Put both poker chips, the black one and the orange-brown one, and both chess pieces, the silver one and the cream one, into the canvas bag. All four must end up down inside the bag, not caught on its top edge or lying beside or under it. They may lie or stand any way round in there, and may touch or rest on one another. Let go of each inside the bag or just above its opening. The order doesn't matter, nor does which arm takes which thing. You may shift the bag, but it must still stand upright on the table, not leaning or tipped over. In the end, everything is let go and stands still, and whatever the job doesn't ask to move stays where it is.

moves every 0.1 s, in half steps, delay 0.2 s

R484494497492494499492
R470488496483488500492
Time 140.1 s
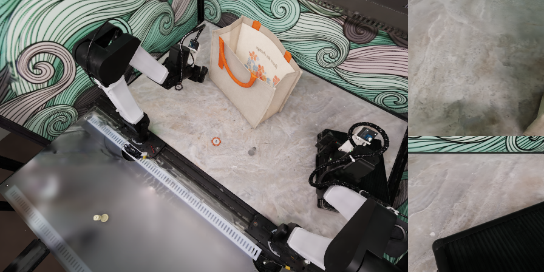C566 R624650312556540573579499439096 L498662410542552574587500451095

R444472491470478500487
R425460491460468499491
R406460489449458501487
R395474481435452503491
R385494471428448507487
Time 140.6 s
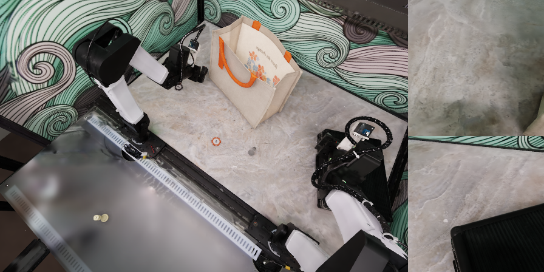C566 R613640312547550573587488453074 L498662410542552574587500451095

R381506464423444508492
R384510456424442506487 L486486491490500505494
R385506454427440504491 L473472480482500511494
R388508455429440503495 L456454468466498518490
R392510457429438503500 L447442463454498524493
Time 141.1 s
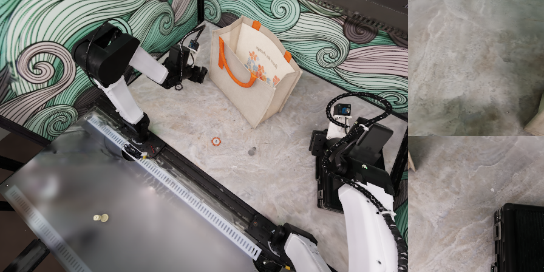C566 R595635311526574562596477488056 L496662408540557572587500451090

R399512457432438502500 L443468451443498531490
R403510456434438501500 L439506437432500538493
R407514458437438499500 L437542424427502541490
R409518458437438498500 L438550422427502541494
R416528463440440496500 L440554422427502541490
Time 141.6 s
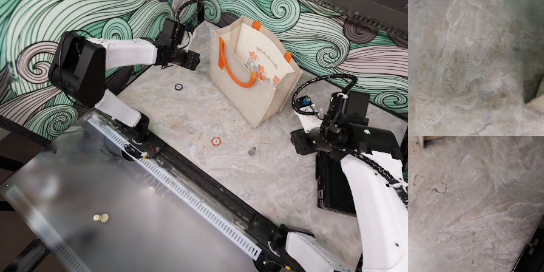C566 R576634309506593537592481534056 L488649405530576557589500454075

R423534465442444495500 L440554422424502542493
R435550474451450494500 L441554425425502540500
R444562479458456494500 L441554427428502537500
R462560483470468494500 L449546434441502531500
R476550490480478495500 L457536441452504524500
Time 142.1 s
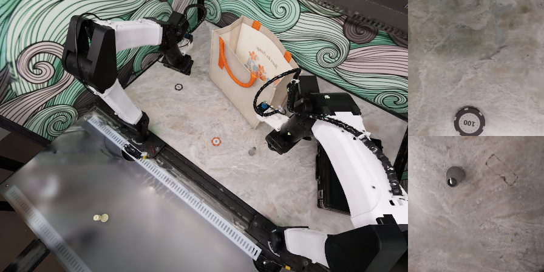C566 R560643308500600507573495568056 L479659396510597520589501454066

R491530489489488496500 L472518459468504514500
R498518489492494497500 L483504475480502508500
R500510487492496499500 L493496485488502504500
R499508485492496499500 L495494490490502503500
R500508483490496499500 L495496490492500504500
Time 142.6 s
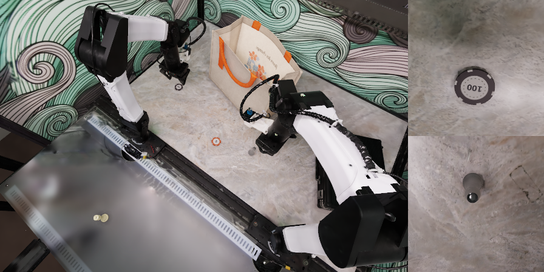C566 R557648309501600503568497574056 L475664390501600503588501453066

R500508483490496499500 L495496490493500502500
R500508483490496499500 L495498490493500502500
R500508483490496499500 L495498490493500502500
R500508483490498499500 L495498490493500502500
R500508483490498499500 L495498490493500502500
R500508483490498499500 L495498490493500502500
R500506483492498499500 L496498492493500502500
R500506483492498499500 L498498495
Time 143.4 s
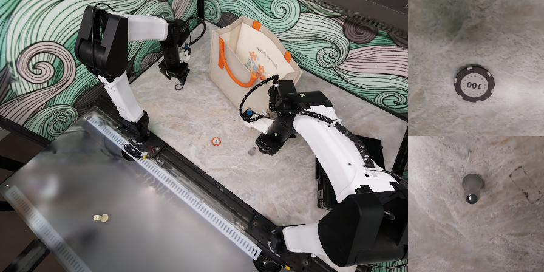C566 R557649309501600502567498574056 L475664390500600502588501453066

R500506483492498499500
R500506483492498499500
R500506483492498499500
R499504485492498499500
R499504489494498500500
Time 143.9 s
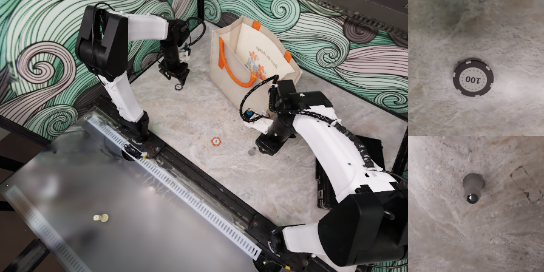C566 R557649308501600501567498574056 L474663389500600500588500453066

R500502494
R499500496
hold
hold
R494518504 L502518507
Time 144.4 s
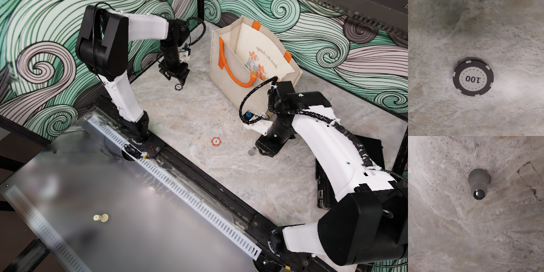C566 R557649307501600499566500575056 L474663389500600500588500453066

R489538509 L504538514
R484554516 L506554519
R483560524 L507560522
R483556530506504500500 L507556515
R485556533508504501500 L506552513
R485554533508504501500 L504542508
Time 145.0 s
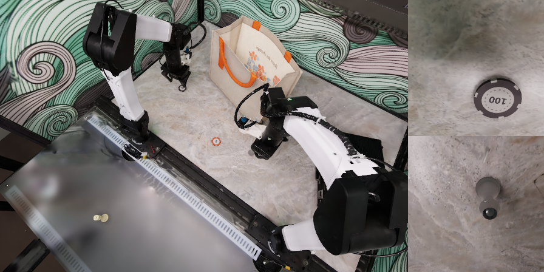C566 R554659307502600495564503576056 L475671392499600498588500453066

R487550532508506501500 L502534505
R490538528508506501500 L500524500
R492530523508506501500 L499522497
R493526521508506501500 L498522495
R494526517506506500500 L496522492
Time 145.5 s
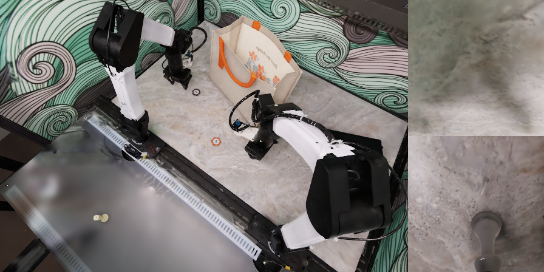C566 R552669310502600496564502576056 L476676394500600500588500453066

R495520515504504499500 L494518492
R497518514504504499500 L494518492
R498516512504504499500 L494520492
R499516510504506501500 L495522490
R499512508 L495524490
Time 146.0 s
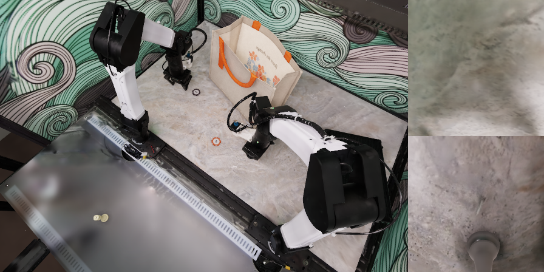C566 R551672312502600497564501576056 L476678394500600500588500453066

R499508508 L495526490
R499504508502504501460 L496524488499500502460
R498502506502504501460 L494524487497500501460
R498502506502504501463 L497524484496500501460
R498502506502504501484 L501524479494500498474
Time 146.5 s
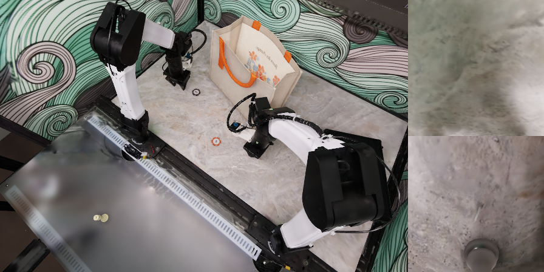C566 R551673312502600498565501576016 L475679395498600502588503453022

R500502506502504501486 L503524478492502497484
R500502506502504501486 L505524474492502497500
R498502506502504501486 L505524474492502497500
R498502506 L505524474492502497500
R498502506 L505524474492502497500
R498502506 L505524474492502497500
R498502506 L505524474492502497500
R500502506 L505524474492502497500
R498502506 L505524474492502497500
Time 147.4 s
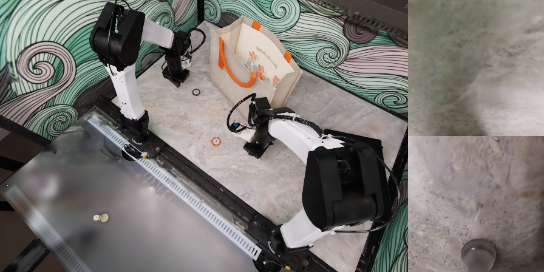C566 R551673312502600498565501576015 L474678395498600503589503454000

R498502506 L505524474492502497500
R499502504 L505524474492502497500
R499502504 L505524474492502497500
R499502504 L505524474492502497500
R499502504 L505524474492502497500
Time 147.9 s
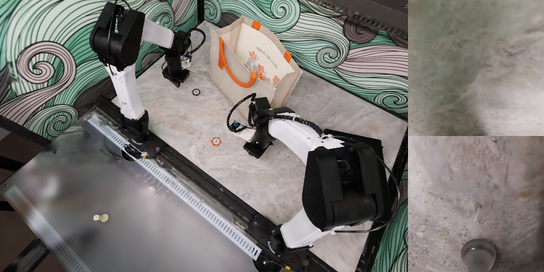C566 R551673312502600498566501575015 L474678395498600503589503454000

L505524474492502497500
L505524474492502497500
R499480502503502499490 L507504473493498496514
R500458500 L510484470495494496506
R500418500509502499490 L521454465500476494508
R502378501513504498490 L527426465508460494500
R503338503522506499490 L539414465513446492517
R506320500523510500490 L545420467515436493514
R511320498522514499490 L550444466512434496526
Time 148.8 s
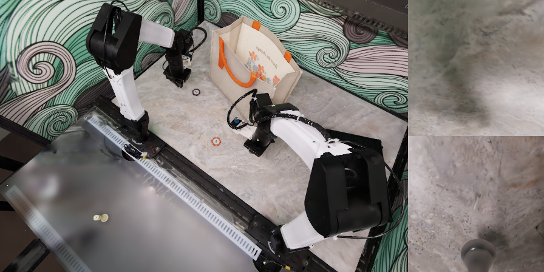C566 R551662313502600503567497574015 L479671391501600504593500464016

R515326493519518500490 L550464466510434497519
R520332498521522501490 L553488468510436501533
R522334503522526503490 L558502471514436503524
R526336517526530505490 L551512480514446503513
R529340531529534508490 L540520488511454504500
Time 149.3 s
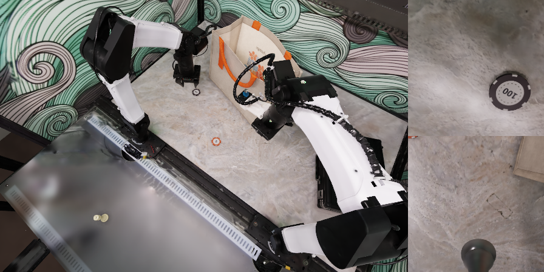C566 R550629318500598520573486567015 L491665383502600509600499495064

R534364556530540510490 L518516502511466504500
R534388575529544514490 L507506511512476502500
R533424600528548518490 L502498513510484501500
R531444619530548523490 L502496513510490501500
R527482630531548526490 L501496511508494501500
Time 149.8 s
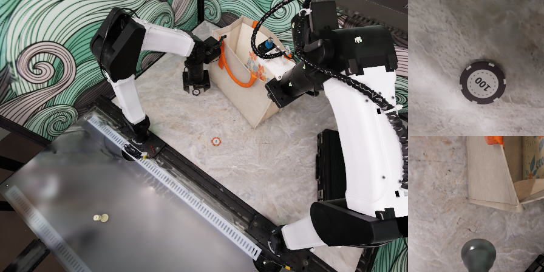C566 R554602336499590543589481542015 L496668380498599511599500512065

R524504639533546528490 L499498510508496503500
R522528641535542529490 L499498508508496503500
R518540646535538527490 L499498508508496503500
R515544628533532526490 L499498510508496503500
R511540616532526524490 L499498508508496503500
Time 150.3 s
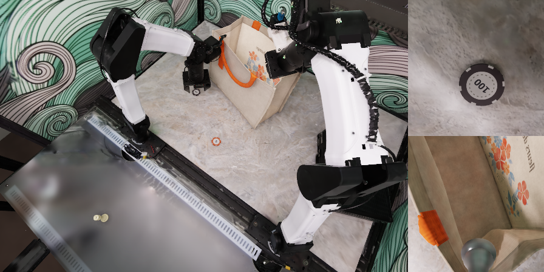C566 R556611357500586551598489518015 L496668380498599511599500513065

R512522589528520518490 L499498508508496503500
R512502570527516514490 L499498508508496503500
R513484549524510510540 L499498508508496503500
R512478532519508506540 L499498508508496503500
R513476524516504503532 L500498506506498502500
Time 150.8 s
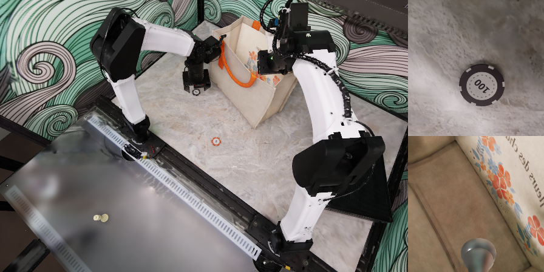C566 R556622370499581558600497506023 L496668381498599511599500514065

R513480517512504502500 L500498506
R514482513510504501500 L501500504
R513484511510504501500 L501500504
R514484509508502501500 L501500504
R514482509508502501500 L501500504
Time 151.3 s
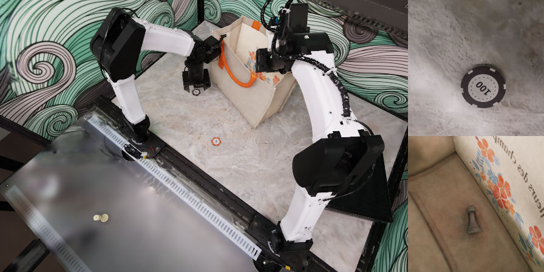C566 R556621372498580561600498505055 L496668381498599512599501514065

R514476509510502501500 L501500504
R514476509510502501500
R514476509510502501500
R514476509510502501500
R514476509510502501500
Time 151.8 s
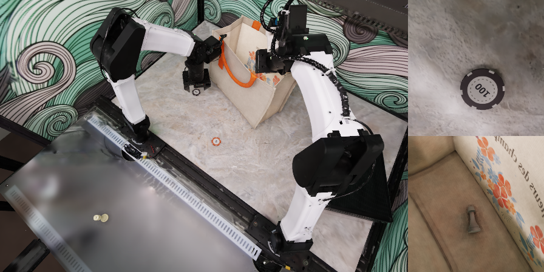C566 R556622372498580560600498505055 L496668381497599513599501514065

R513478506508502501500
R509478505508502501500
R507478504506502500500
R507478504506502500500
R507478504506502500500
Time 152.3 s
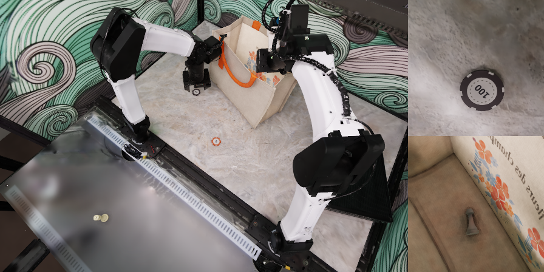C566 R557622373498579561600499504055 L496667382497599514599501515065

R507478504506502500500
R507478504506502500500
R507480504506500500500
R507480504506500500500
R505482504506500500500
R503482503506500500500
R501482503
R501482503
R501482503
R501482503
R501482503
R501482503 L502518513
R501482503 L504536527
R501482503 L504536527
R501482503 L503534528
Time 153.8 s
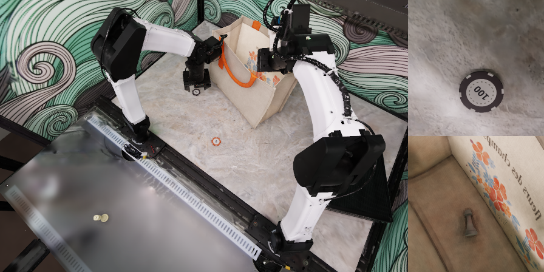C566 R558622373499579562600499504055 L497670382496599514599502515065

R501484503 L504526527
R501484503 L503520522
R501484503 L499520515
R500484500 L497520508
R500484500 L494520504
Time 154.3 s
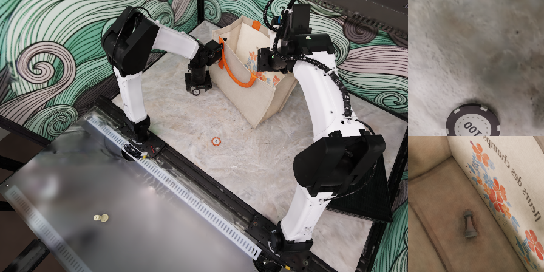C566 R558621373499578562600499504055 L498676386497599514599501515065

R502486501 L490524499
R500484500 L488524498
R500486500 L490524499
R500486500 L492518499
R500486500 L491520497
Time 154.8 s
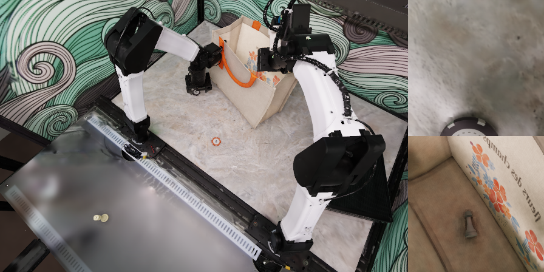C566 R558621373499578562600499504055 L498678386497599514599501515065

R500486500 L489526496
R500486500 L489526496
R500486500 L489526496498502499460
R500486500 L489526496498502499460
R500486500 L491524495498502499460
R500486500 L492524493496500499464
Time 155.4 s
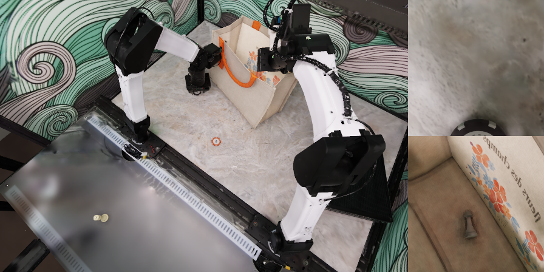C566 R558621373499578562600499504055 L497678386496599516599501515038

R500486500 L492524493496502499464
R500486500 L492524493496502499464
R501486498 L492524493
R501488498 L492524493
R501490498 L492524493
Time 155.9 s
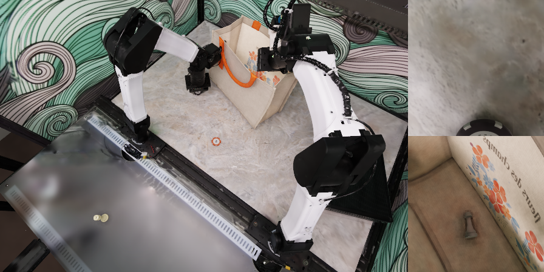C566 R558621373499578563600499504055 L497678386497599516599501515038

R501492498 L492524493
R501494498 L492524493
R501494498 L492524493
R501494498 L492524493
R499496497 L492524493
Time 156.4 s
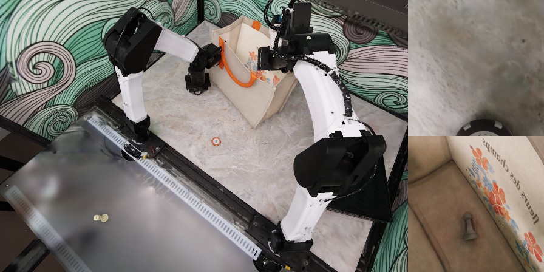C566 R558620373499577563600499504055 L497678386497599516599501515038

L492524493
L492524493
L492524493
L492524493
L492524493
L492524493
L492524493
L492524493
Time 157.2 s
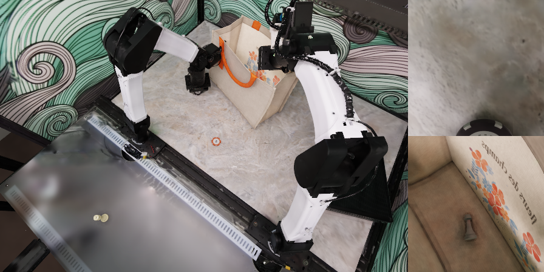C566 R558619373499577564600499504055 L497678386497599516599501515038

L492524493
R491490489496496499500 L489502490497502497490
R482476477496492499500 L486482485498502493490
R467452453493482496500 L484444480501508490490
R454432431489474494500 L483404475503512484490
R438422405486464491500 L491364478508518482490
R419426384480456489500 L491348476509522480490
R412450362475452487500 L496348473507528486490
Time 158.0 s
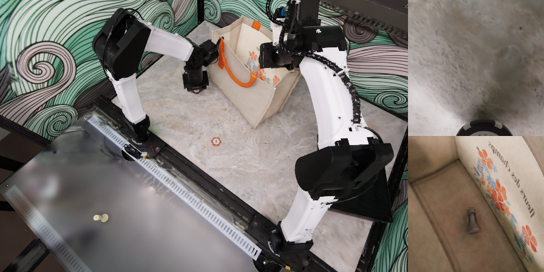C566 R553607365494577563599497514055 L496665384505598521599493510038

R412472356471450486500 L505348474506534487490
R414498350470448483500 L513350475508538490490
R416510351470446483500 L517352474510542491490
R418526351470444481500 L530354474511548491490
R420538352470442481500 L538356477513552494490
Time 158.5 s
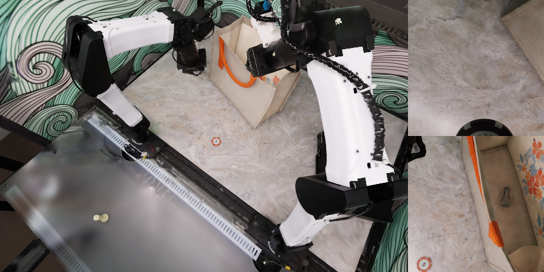C566 R537596343483582554591492541055 L498638383517595527599484494038

R423552355473442480500 L551362486515556494490
R424556358475442481500 L564374492516560497490
R425560362477440480500 L582402503516564501490
R427560367481440481500 L595420507520568505490
R431566369481438481500 L605454515521568505490
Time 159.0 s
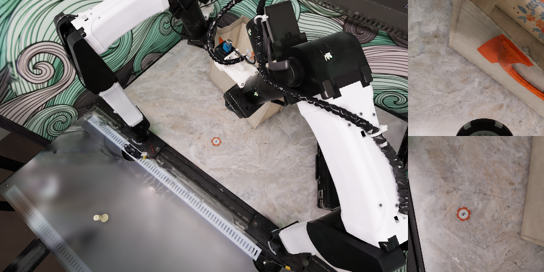C566 R519601313474590535566490575055 L513608385533589532589482458038

R433570369481438481500 L609478520524568504490
R434570372486436480500 L610520525524564504490
R433572374486436480500 L614542531527562503490
R435574376488436481500 L603550531526552498490
R435574381490436480500 L595548530523546493490
